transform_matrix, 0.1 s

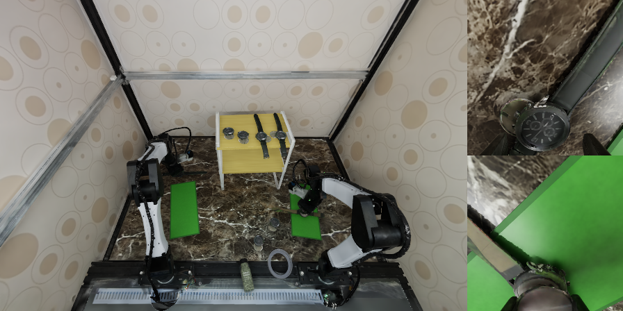R 257 -285 38, 0 0 -100, 65 -76 0, 39. L 468 346 32, 14 -12 -98, -82 -57 -4, 59. Camera -119 53 876, 64 0 -77, 0 -100 1
right matrix: 0.757 0.654 -0.003 0.257 0.654 -0.757 -0.004 -0.285 -0.004 0.001 -1.000 0.038; gripper: 0.039
left matrix: 0.556 -0.820 0.136 0.468 -0.813 -0.570 -0.120 0.346 0.176 -0.044 -0.983 0.032; gripper: 0.059

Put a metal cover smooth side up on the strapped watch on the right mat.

right matrix: 0.756 0.655 -0.017 0.250 0.655 -0.756 -0.004 -0.286 -0.015 -0.008 -1.000 0.031; gripper: 0.035
left matrix: 0.537 -0.830 0.150 0.473 -0.822 -0.555 -0.125 0.344 0.187 -0.057 -0.981 0.026
